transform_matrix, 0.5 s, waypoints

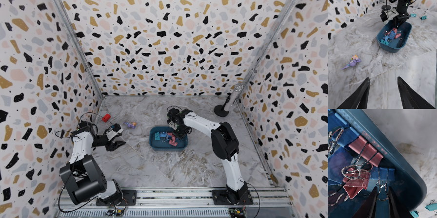R 344 -57 43, 8 -9 -99, 68 -73 12, 20. L 265 296 153, 39 -70 -59, -87 -49 0, 59. Camera -123 74 891, 64 -2 -77, -1 -100 2
right matrix: 0.731 0.678 0.081 0.344 0.682 -0.726 -0.087 -0.057 0.000 0.118 -0.993 0.043; gripper: 0.020
left matrix: 0.293 -0.873 0.390 0.265 -0.517 -0.488 -0.703 0.296 0.804 0.004 -0.594 0.153; gripper: 0.059

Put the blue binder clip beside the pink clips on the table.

right matrix: 0.731 0.676 0.090 0.346 0.682 -0.727 -0.079 -0.056 0.012 0.119 -0.993 0.143; gripper: 0.000
left matrix: 0.293 -0.873 0.390 0.265 -0.517 -0.488 -0.703 0.296 0.804 0.005 -0.594 0.153; gripper: 0.060
